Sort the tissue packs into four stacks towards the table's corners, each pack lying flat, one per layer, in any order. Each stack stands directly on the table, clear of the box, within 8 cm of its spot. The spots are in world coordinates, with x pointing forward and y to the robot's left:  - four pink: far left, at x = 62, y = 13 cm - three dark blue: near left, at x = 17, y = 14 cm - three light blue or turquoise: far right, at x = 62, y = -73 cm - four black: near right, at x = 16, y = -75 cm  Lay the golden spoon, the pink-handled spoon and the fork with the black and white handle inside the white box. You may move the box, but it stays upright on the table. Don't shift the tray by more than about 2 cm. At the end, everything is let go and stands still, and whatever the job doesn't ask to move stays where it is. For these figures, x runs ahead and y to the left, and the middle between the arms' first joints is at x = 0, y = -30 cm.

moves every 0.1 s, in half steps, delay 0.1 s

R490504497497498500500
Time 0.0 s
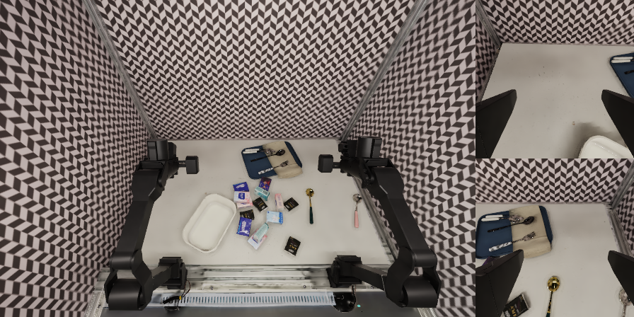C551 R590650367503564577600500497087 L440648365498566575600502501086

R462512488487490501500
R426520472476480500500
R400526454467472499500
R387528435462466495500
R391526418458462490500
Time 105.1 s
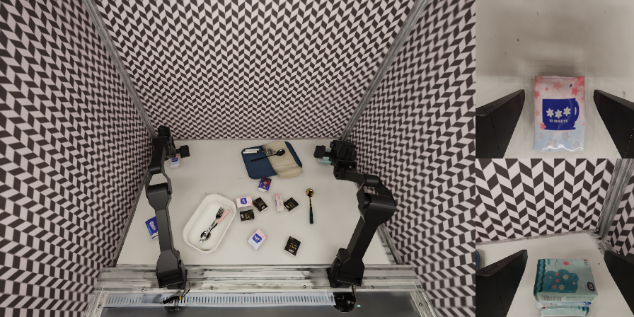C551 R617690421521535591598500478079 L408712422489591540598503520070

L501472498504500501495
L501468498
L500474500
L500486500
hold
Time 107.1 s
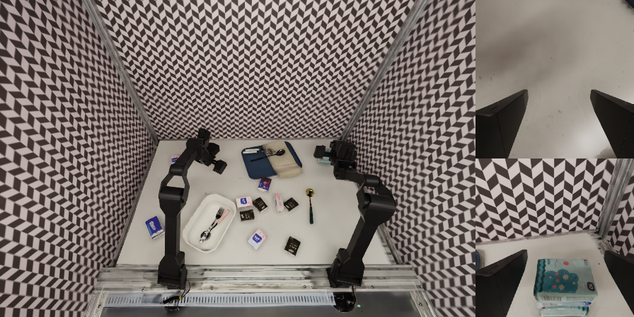C551 R617690421521535591598500478079 L471705395521595521576497435063

L644502318487592494500
L604500336490576493500
L569500372493558493500
L537500421496534495500
L513500468498514499500
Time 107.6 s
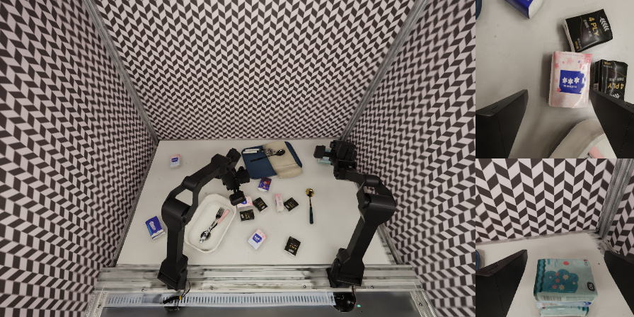C551 R617690421521535591598500478079 L499704358533594494520487403063

L502500494
hold
hold
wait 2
L503510500
L507520500
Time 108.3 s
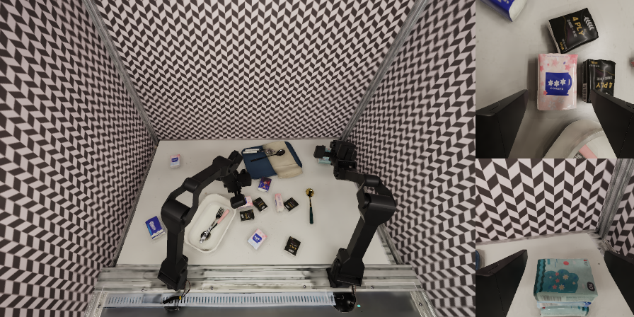C551 R617690421521535591598500478079 L500704355533594493516487402063

L508526499500498500500
L508526499
L510528497
L511528498
L510524500
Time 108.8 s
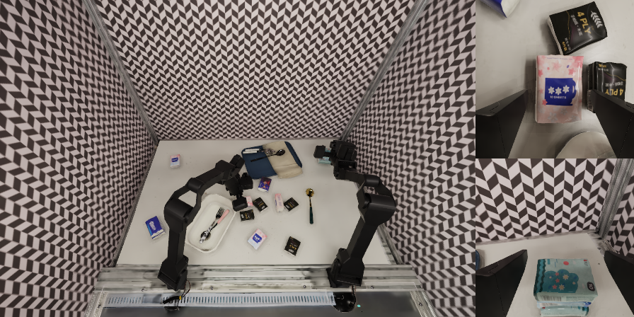C551 R617690421521535591598500478079 L502711355533594493517487402063

L507520500
L506514499
L504512498
L503506500501500498476
L501502498501500498476
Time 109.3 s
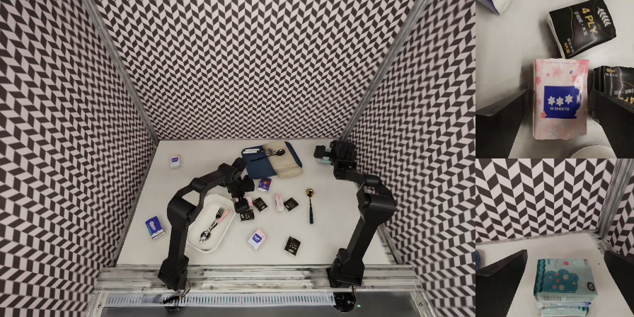C551 R617690421521535591598500478079 L504715355533594493517487402058

L500502500500500500487
hold
hold
hold
L500488500
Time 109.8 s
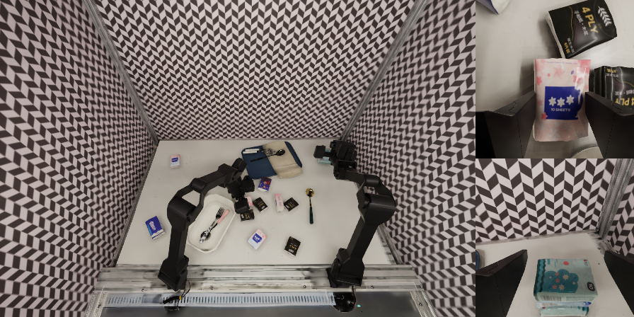C551 R617690421521535591598500478079 L504715354533594493517487402042

L498478499
L500470500
L500470500
L502470501
L500470500
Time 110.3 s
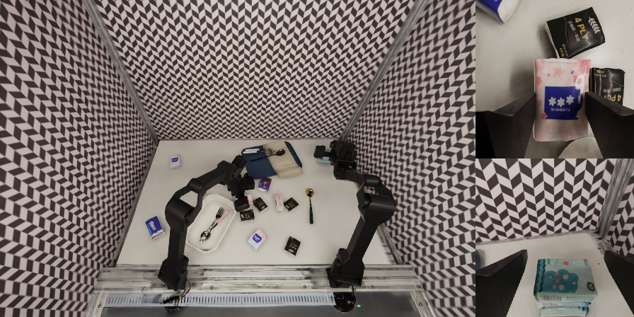C551 R617690421521535591598500478079 L504709354533594493517487402042

L500468500
L500468500
L500470500
L500470500
L500470500
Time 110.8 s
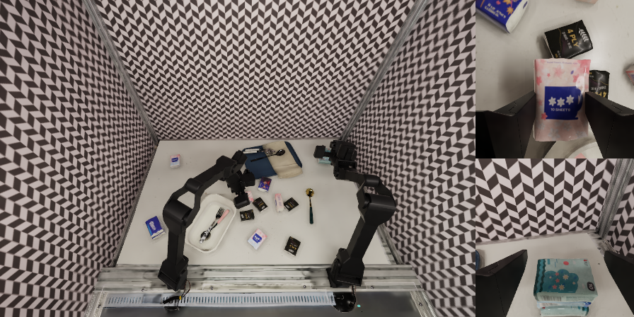C551 R617690421521535591598500478079 L504702354533594493517487402042

L500468500
L500468500
L500474500
L500486500
hold
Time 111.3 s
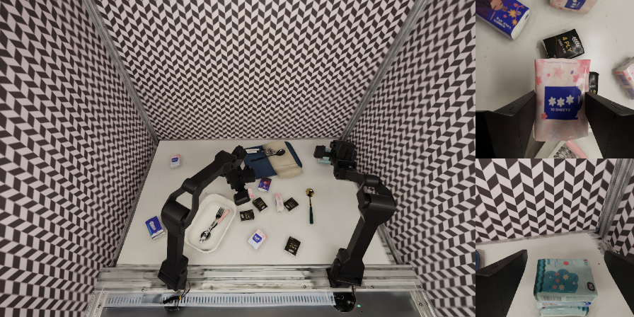C551 R617690421521535591598500478079 L504695354533594493517487402042

hold
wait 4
L493500517502492501500
L470504560503474502500
L434506617505448506500
L392508663509424509500
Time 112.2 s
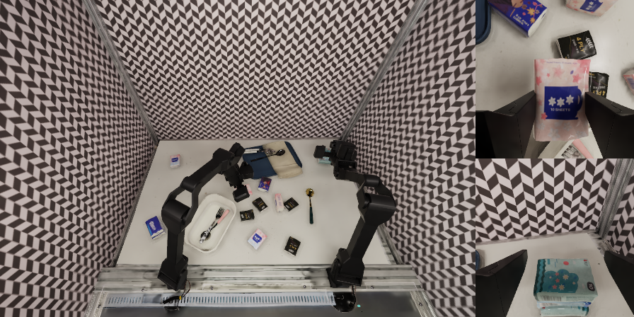C551 R617690421521535591598500478079 L500695362532595498529488405042

L346510690511406508500
L299512694513394506500
L261514679514388505500
L239512646517390504500
L238514606515396503500
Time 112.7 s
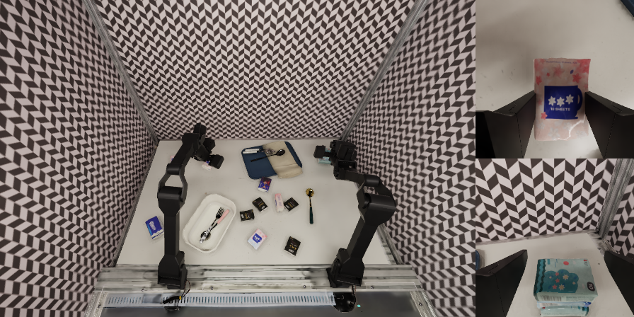C551 R617690421521535591598500478079 L454699406513595528591500459042

L259512570513410502500
L314510537512430501500
L385506517509458501500
L457502506504484501500
L493500503
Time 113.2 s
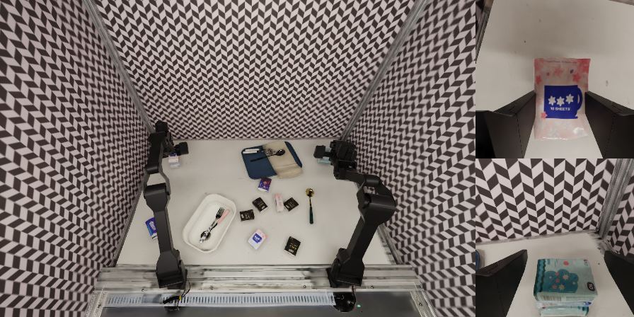C551 R617690421521535591598500478079 L408702418489592538598503520042

hold
hold
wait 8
L501512498496500499500
L500526497493500500500
L501526498
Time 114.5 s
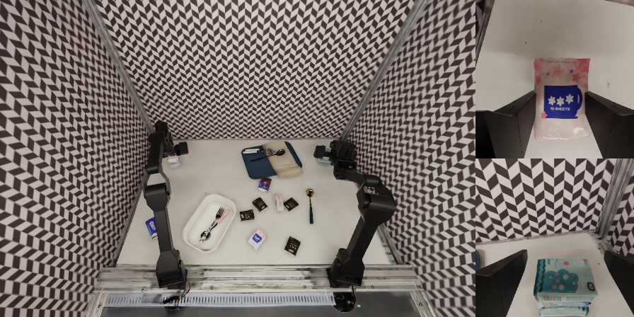C551 R617690421521535591598500478079 L408703418490592537598503520042

L500522500
L500514500
L500508500
L500502500500500500528
L500500500500500500528
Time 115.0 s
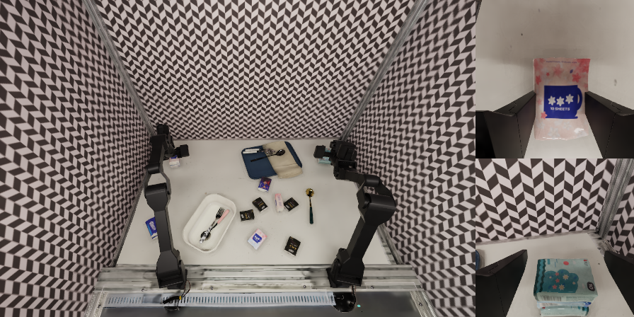C551 R617690421521535591598500478079 L409708418490593536598503519047

L500500500500500500517
hold
hold
hold
hold
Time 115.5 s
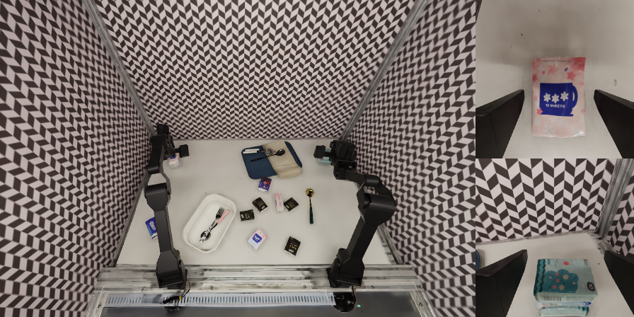C551 R617690421521535591598500478079 L409708418490593536598503519070

hold
L500490500
L500478500
L500470500504500501500
L500470500509500501500
L500470500507500500509
L500470500504500501509
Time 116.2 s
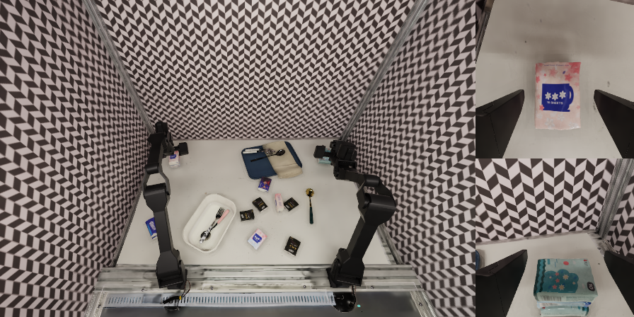C551 R617690421521535591598500478079 L409702418489591539598503520072

L501468498502500501506
L501472498
L500484500
hold
hold
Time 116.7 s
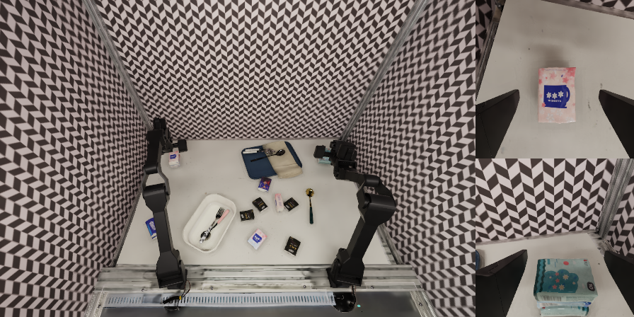C551 R617690421521535591598500478079 L409697418489591541598503520080

hold
L509498501
L533498501500504500500
L569496500500508500500
L607494495500512500500
L635494486500516500500
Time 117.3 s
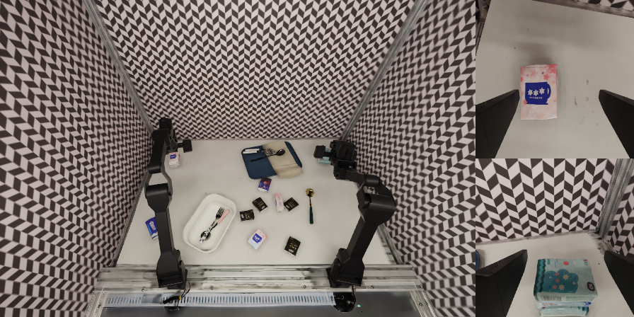C551 R617690421521535591598500478079 L418696418490591541599504515080

L662494472498520499500
L682496455498524499500
L692496433500526500500
L696500411500528500500
L692504388500528500500
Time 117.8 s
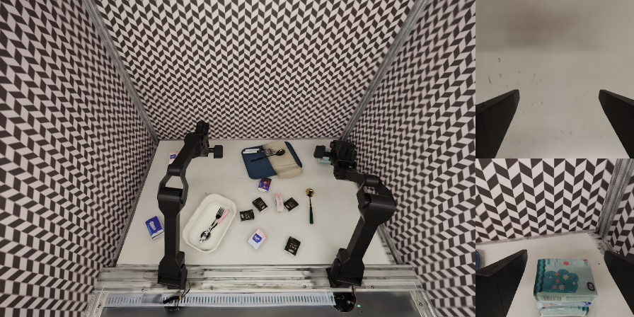C551 R617690421521535591598500478079 L461694407498591542600504496080

L684504365500530500500
L667508347503530500500
L646512332503532500500
L620520323501532498500
L593520321501530498500
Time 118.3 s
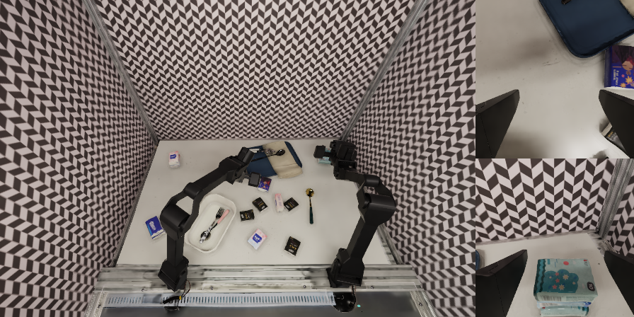C551 R617690421521535591598500478079 L503696371510590542595504469080

L567524322501528498500
L544528330503528500500
L525530344503528500500
L508528361501524498500
L497526380501522498500
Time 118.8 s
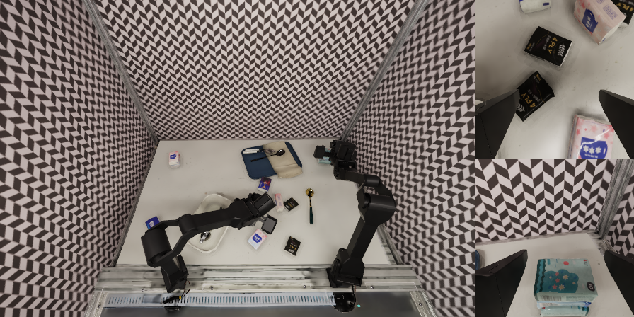C551 R617690421521535591598500478079 L516701329521589540584504446080

L491524403502518497500
L487520425501514498500
L487516446501510498500
L490508469501506498500
L495504489
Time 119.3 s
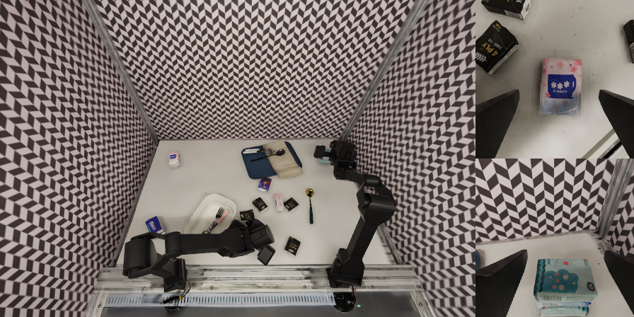C551 R617690421521535591598500478079 L513706309528588538576504435080

hold
hold
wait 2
L503510502499504502500
L508520506500506500500
L509526509500506500500
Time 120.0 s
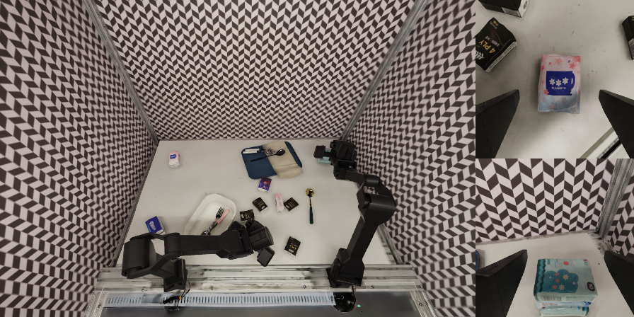C551 R617690421521535591598500478079 L514707308528588538575504435080

L509526509500506500500
L509524509
L509522509
L505514506
L504514505
